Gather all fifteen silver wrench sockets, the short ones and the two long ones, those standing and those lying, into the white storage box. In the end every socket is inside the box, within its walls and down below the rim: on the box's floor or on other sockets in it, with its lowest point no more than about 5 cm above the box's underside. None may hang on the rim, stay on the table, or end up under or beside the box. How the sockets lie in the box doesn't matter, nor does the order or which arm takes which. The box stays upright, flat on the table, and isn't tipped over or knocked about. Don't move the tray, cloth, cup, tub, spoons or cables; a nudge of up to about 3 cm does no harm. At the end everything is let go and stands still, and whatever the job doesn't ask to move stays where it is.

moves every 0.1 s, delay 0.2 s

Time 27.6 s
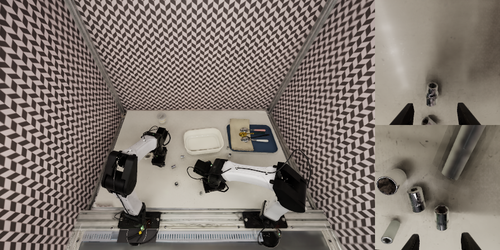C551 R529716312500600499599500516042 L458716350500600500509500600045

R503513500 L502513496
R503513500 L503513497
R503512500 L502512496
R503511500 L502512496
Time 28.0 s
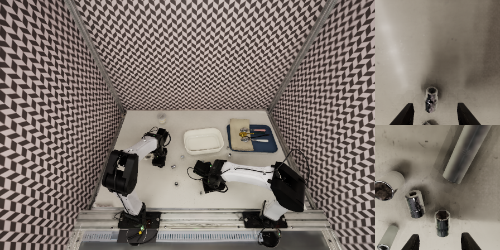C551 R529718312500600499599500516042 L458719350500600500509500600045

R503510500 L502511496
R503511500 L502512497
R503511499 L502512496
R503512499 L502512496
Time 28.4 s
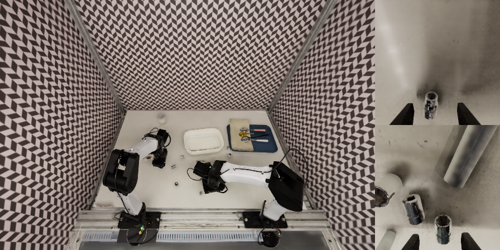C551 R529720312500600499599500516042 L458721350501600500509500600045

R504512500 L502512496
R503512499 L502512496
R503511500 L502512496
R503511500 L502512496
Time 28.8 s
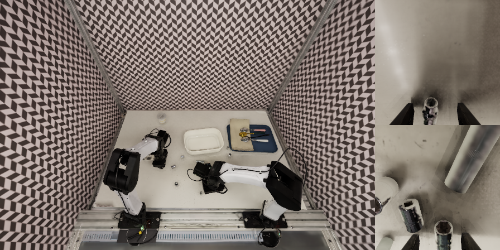C551 R529722312500600499599500516042 L458723350500600500509500600045

R500500500 L500500500500500500500
R500500500
hold
hold
hold
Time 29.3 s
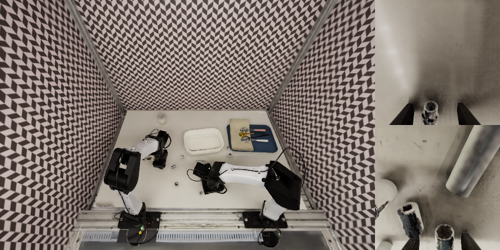C551 R528723313500600499599500516042 L458723350500600500509500600045

hold
R501503500
R501505500
R500506500
R500508500
R500500500
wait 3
R502500499500500500493
R503500498500501500493
R504499498500501500480
R504499498500500500484
R504500498500500500471
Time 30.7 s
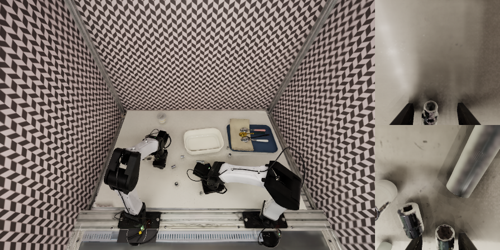C551 R528723313500600499599500516032 L458723350500600500509500600045

R504502498500501500479
R504489502500501500484
R505476506500501500484
R505461526502500501484
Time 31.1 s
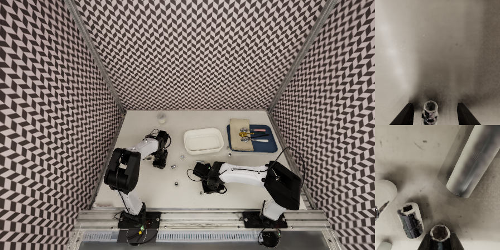C551 R529723313501600499599499516016 L458723350500600500509500600045

R503450544504499503490
R505452558506497504490
R509460562506495503490
R511472564506493500490
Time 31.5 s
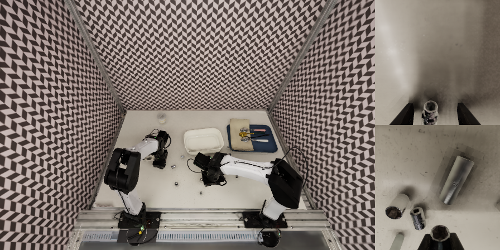C551 R528713323498600501599502513016 L458723350500600500509500600045

R511481566506493499490
R509486568507492499490
R508487569508492500490
R506487572508492501490
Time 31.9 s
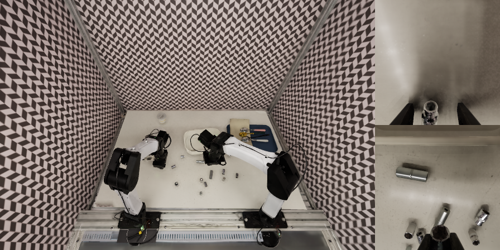C551 R529703345493599508599505515016 L458723350500600500509500600045

R506488573509493501490
R505492566508493501490
R505494557506494501490
R503496541504494500490
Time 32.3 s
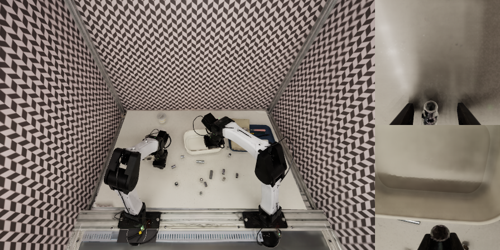C551 R531699369491598515598506519016 L458723350500600500509500600045

R501497529503495500490
R501499513502496500490
R500499505
R500499503
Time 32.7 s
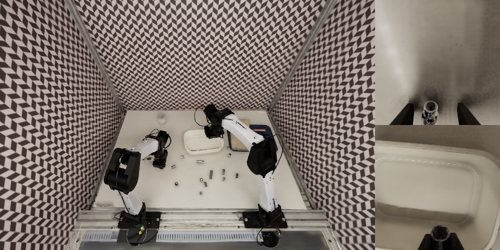C551 R532698383490598519597505523016 L458723350500600500509500600045

R500499503
R500499503
R500499503
R500499504
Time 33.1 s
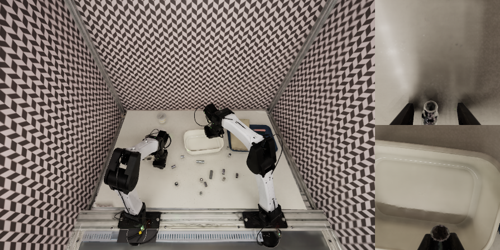C551 R532698383490598519597505525016 L458723350500600500509500600045

R500499504
R499499503
R499499502
hold
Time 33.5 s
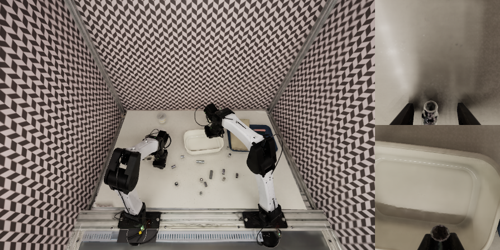C551 R532698383490598519597505525016 L458723350500600500509500600045

hold
hold
hold
hold
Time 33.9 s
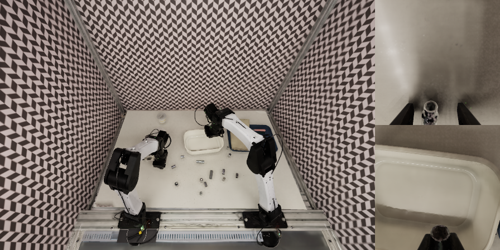C551 R532698384490597520597505525016 L458723350500600500509500600045

R500516499 L501500499500501500500
R500531499 L502500497499502500500
R500547499 L503500496
R498550502 L504499495
R496541507503500502490 L502500495499502500476
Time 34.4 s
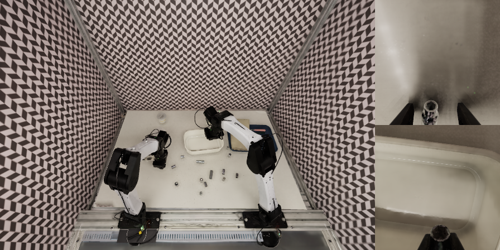C551 R533705383491598518597504525016 L459723350500600500509500600045

R494532509504500503490 L501500496499501500476
R494519510504500503514 L500500497499501500465
R496513506502500502512 L500501497499501500478
R498493502501500501510 L504488499499501500486
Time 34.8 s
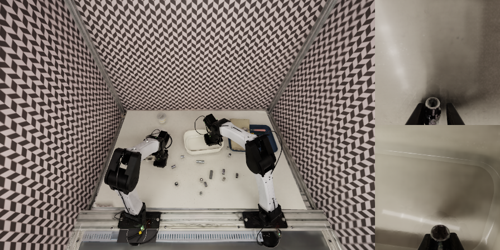C551 R533717382491598518597505525016 L459723350500600500511500599019

R499478498 L507474502499501500486
R503456483498500499500 L524458516502509499486
R506435470497499499500 L539446531506517497490
R508432447496497497500 L553451539509531496490
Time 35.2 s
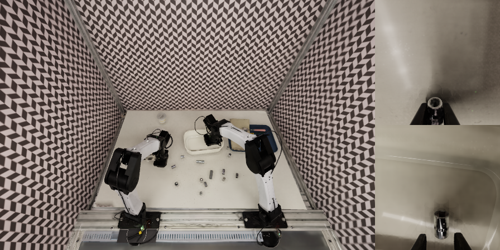C551 R533717383490598520597505525027 L461720349500600498512502599015

R508435430495496497500 L556462539509542496490
R502458414493494495500 L557474538510549499490
R499481406490495493500 L559479541512553500490
R493503408489496492509 L563480545515555501490
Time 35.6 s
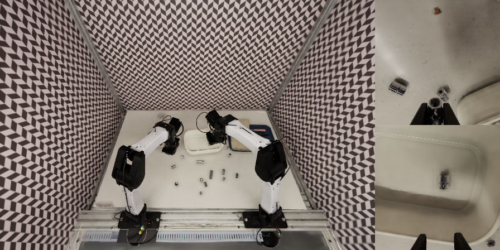C551 R534698371489598519596505528027 L478706363505599509540489591015

R489511413490497492509 L564481548518555501490
R483519421492498493512 L558484545518551502490
R479524427494499494507 L552486541517546503490
R479530443495500495500 L538489532514536503490
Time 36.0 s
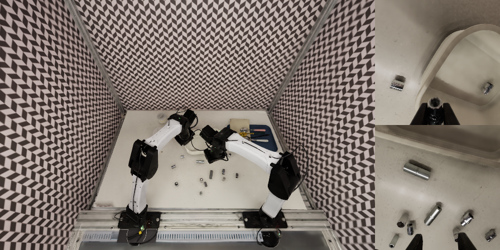C551 R529698341494600507593503537037 L498701377513598518580479556015

R481534456496501497500 L528491525512528503490
R487530476498503499500 L515493514508518502490
R492529487498503498500 L508493510506510501490
R496519494498503498500 L505493508505506500490
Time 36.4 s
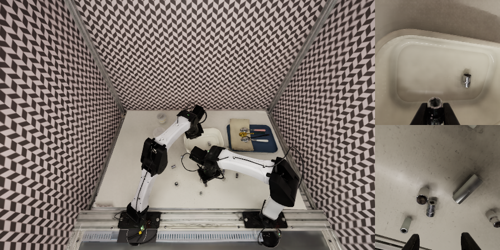C551 R523707322499600501591500542042 L510700385517596523595477524015

R497511496 L504493508505503499490
R499505495 L505492509505502499490
R501504494 L505492509505502498490
R502504493 L505493509505502498490
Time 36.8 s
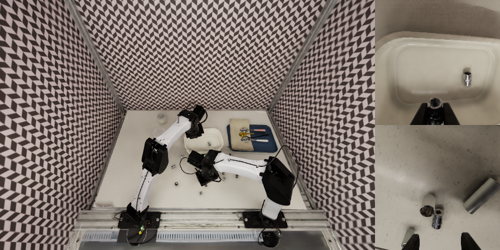C551 R521713322499600501592501540042 L510700385517596523596479518015

R503504493 L504496507504501499490
R503504494 L502496505
R503503496 L501497503
R503502497 L501498502
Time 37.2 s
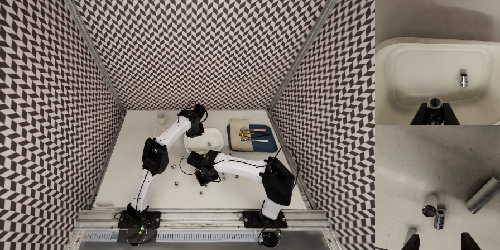C551 R521713321499600501592501540042 L511699387518595525596477516015

R502500498
R502500498
hold
hold
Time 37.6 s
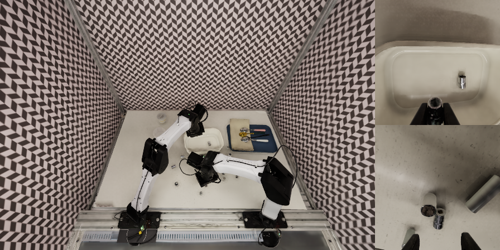C551 R521714320501600500592500539042 L511698387518595526596477516015

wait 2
R496512500501501502500 L500514500
R492524501502502504500 L500529500
R493527500502501503500 L499548498
R493522502502501503500 L498555498
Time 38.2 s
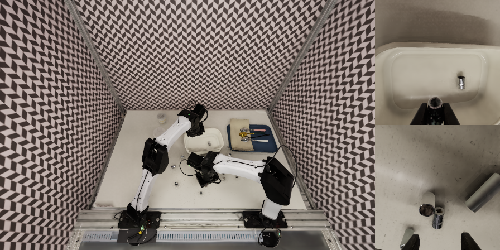C551 R522715320501600499592499539042 L512700388519595527596477515015

R493513504502500503500 L501542502
R494509504502500502500 L504529506503500497490
R495506504 L504515507504500497514
R496504503 L502512504502500498514
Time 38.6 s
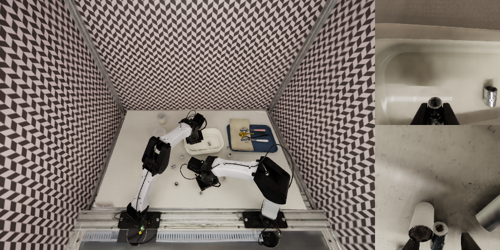C551 R522722318502600499592498539042 L510716386517596524596479516015

R496502502501500502489 L498496498499500500513
R496502502501500502489 L496479495
R497503503501500502485 L487454485498508503500
R499503503501500501491 L478434476499516505500
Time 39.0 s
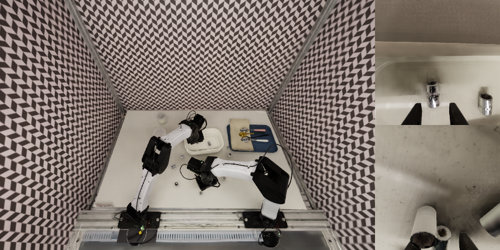C551 R522723318501600499592499539035 L512716388519594527596476515028

R500503503501500500472 L460436455500530509500
R500503502501500500476 L448441441501541511500
R506489504500500500485 L438469430501549512505
R512476505500500500485 L436498427499553513505
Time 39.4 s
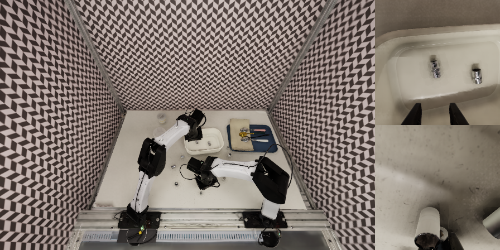C551 R521723318500600499592500539015 L507702382518595526598482498028

R518461526502502501485 L440526430498556512510
R522446546504503502490 L448537436500558509507
R518443568508504505490 L460540450502554505500
R516448576510503506490 L471537461504550502500
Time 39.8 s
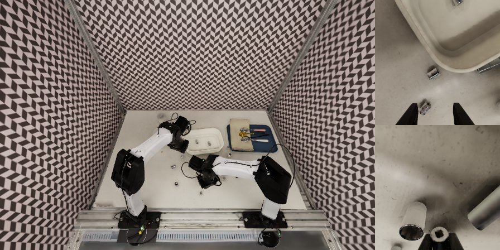C551 R525720321502600498593499537015 L486701359514598515588495452038

R516459576511502505490 L486529479504539499500
R515468577510502503490 L495524488504531497500
R512477580510502503490 L501512496503519496500
R510481581510502503490 L502505497502511496500
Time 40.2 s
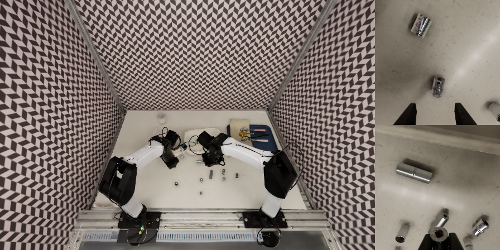C551 R529705346494600508596503529015 L474713346512599508559499419040

R509481583510503504490 L502501496500506496500
R507480584511503504490 L501501494499503496500
R506482577510503505490 L500502492498502496500
R506485566509502504490 L500502491497501496500
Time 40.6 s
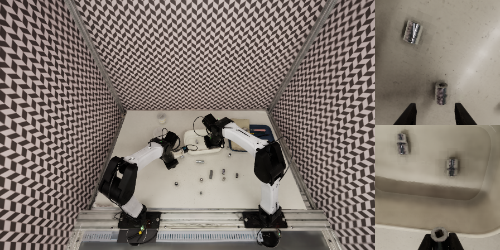C551 R532702372492598516597505523015 L475715348514599510549502413040

R505488547506501503490 L500501492497500497500
R503489535504500503490 L501498495
R502490518503499502490 L501497497
R502490510 L499498497
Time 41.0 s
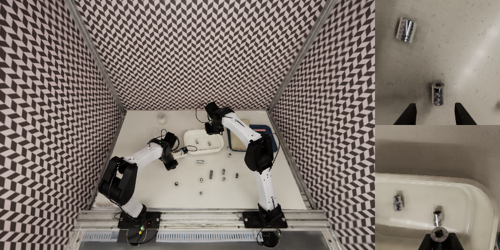C551 R533700392489596525598506518015 L475716346516598508548500412040

R502491504 L498501497
R501490505 L498502498
R501490505 L499501499
R501490505
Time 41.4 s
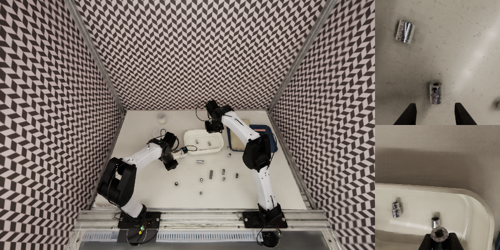C551 R533700395490596525598506519015 L475715346517598508548499412040

R500490505
R500491505
R500493503
R500496501
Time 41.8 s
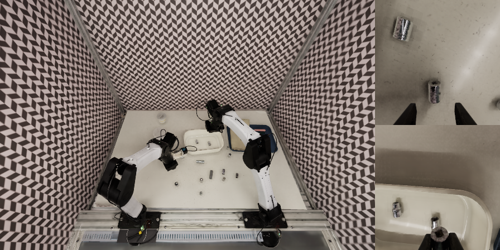C551 R534699395489596525598506519015 L475715345517598507548498412040

R500497500
R499498500
R500498500
R500498500
R500498500
R500498500
R500498500
R500498500
R500498500
R500498500
R500498500
R500498500
R500498500
R500498500
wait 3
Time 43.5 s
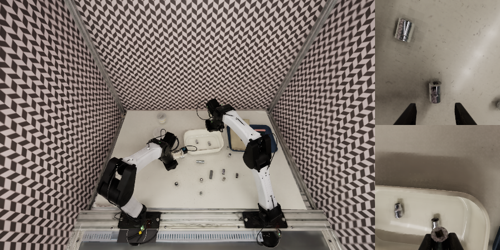C551 R534698396488596526598507520015 L475715346517598508548499412040

hold
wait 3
R500516500498500499490 L502510503502499499500
R500532500497500499490 L504519506503498499500
R500550500495500498490 L503523503
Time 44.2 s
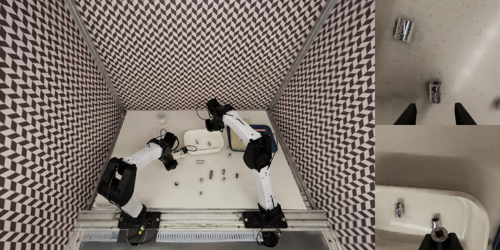C551 R534698396488596527598507520015 L475715346517598508548499412040

R499560501495500498490 L500523498500499500500
R498554504497500498490 L499518496
R497552505496500498490 L499514495499500501500
R498541504497500498515 L499511495
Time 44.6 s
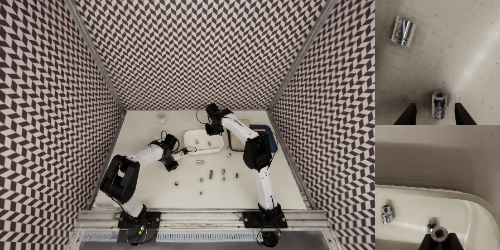C551 R534708395489597523598506519015 L475721347517598509549500413040

R498531502497500499515 L499509495
R499508499497500499513 L499507495499500500490
R500491496497500499500 L499506494499500500490
R499470482495503498500 L499506494499500500485
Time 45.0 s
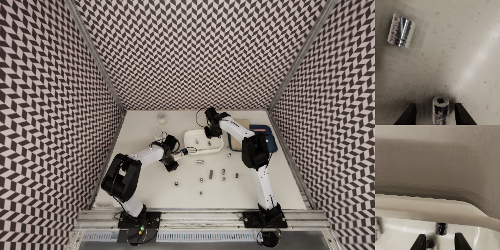C551 R534715396489597523598506519028 L475722347517598509550500413038

R498452469494505498500 L499506493499500500490
R498449447492509498500 L499505495499500500474
R494449431491511499500 L500504495499501500479
R493468417489513498500 L502490498499501500486
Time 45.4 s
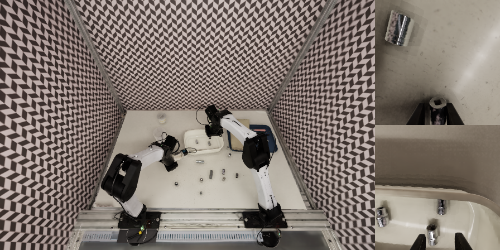C551 R534707392490597521599506516029 L475723347516598510550500413018

R496490412487515496500 L504476500499501500486
R499513413486516495505 L517458514498494500486
R499523417487517494505 L530442530499488499490
R498530424489518494505 L542441546500477498490
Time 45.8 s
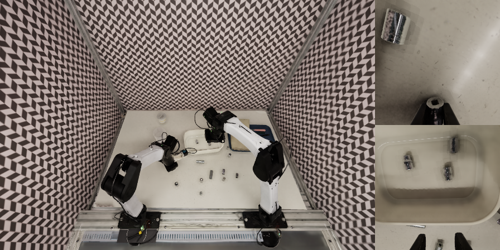C551 R531694368491598515599509506030 L475721346516598508550499413015

R495533431492519495500 L543455545496468500490
R496539447494518496500 L541472543493462501490
R496543459495517497500 L541479543492459501490
R496537479497514498500 L536482541493461501490
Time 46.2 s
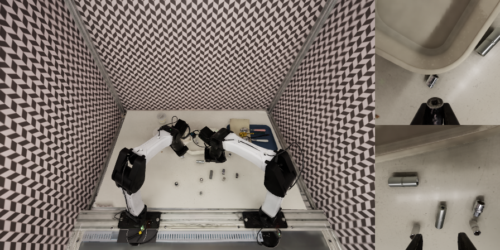C551 R531703341498600503600503492035 L491704363518597514565499424015

R495531490498510499500 L531484537495463500490
R494518497499506499500 L520489525495470501490
R497513498499504498500 L511493514496477502490
R499511496498502497500 L501496504496485503490
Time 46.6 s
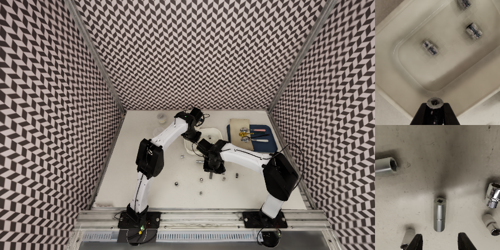C551 R530712334498600501598502479035 L507699379516597516587494451015

R501511494497501496500 L496497499497491503490
R502511493496500496500 L494497498498495503490
R503511493496499495500 L495496500500497502490
R503510493496499496500 L497496502
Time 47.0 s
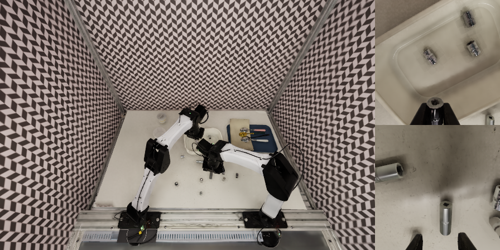C551 R529713335496600503597504477035 L509699381513598514593493464015

R504508494497499496500 L497496503
R504503496498500498500 L498496503
R503501498 L499497502
R502501499
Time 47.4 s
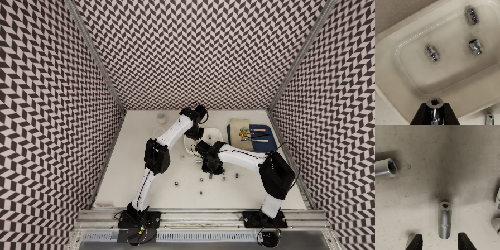C551 R529715334499600500597501477035 L508698380511598514594494466015

hold
hold
hold
hold
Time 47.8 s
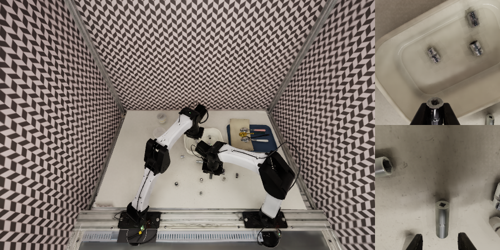C551 R529715333500600499597500477035 L508698381511598515594495466015

R500510503501500501506 L500515500498501501490
R499520506502500501506 L500528500497501502490
R499522505 L500545500496501503490
R498518506502500501500 L500557500495500503490
R497511506 L501550501497500502490
R497508506502500502500 L502537504499500501490
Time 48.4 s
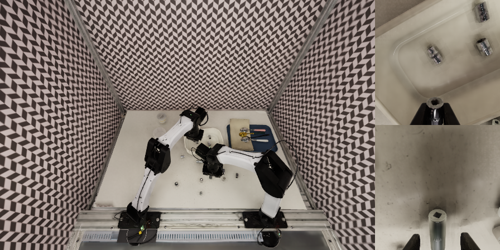C551 R531721332502600497597498477041 L508706380508599511594496467015

R498505505 L503518505501500499514
R498503505 L503507506502500498513
R497503505502500501489 L501492502501500499511
R498503505502500501489 L499480499
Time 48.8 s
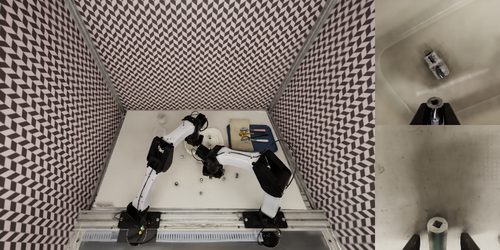C551 R531723332501600498597498477041 L508717380506599508594497467021

R498503504501500501485 L493460495500508498500
R500503504501500500491 L489444492501516497500
R501503503501500500473 L476441480501529495500
R502503502500500499477 L466434472503538491500
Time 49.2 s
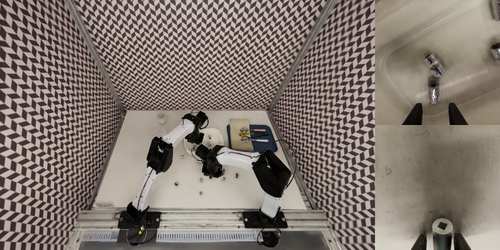C551 R530723333500600499597500477025 L508712381507599510593497464027

R502489503501500500484 L456449465506544488500
R502475504502500501484 L454471461508548486500
R501450509505500504484 L464507465510551486508
R498426516509500507490 L477529475513553484508
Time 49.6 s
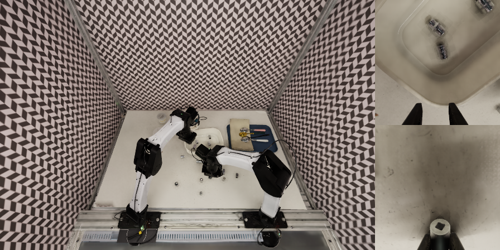C551 R530723333500600499597500477017 L495699372514599506578493437027

R494410530513499510490 L492537489516549483505
R494407538515499510490 L502534499518545482500
R497422548513499506490 L510518508519536483500
R499436553510499503490 L513507511517528484500
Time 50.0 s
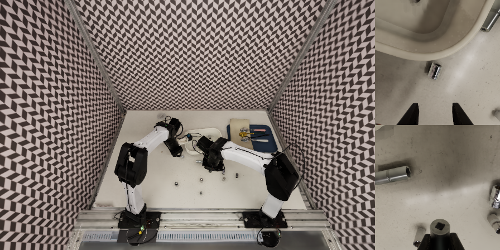C551 R528706339493600505597508476017 L482712360523597498543488411035

R498456562508498501490 L513496510513519487500
R497474568506497499490 L511493506509512490500
R497493569504497498490 L508492502505507492500
R495503570503497499490 L506493498503505493500
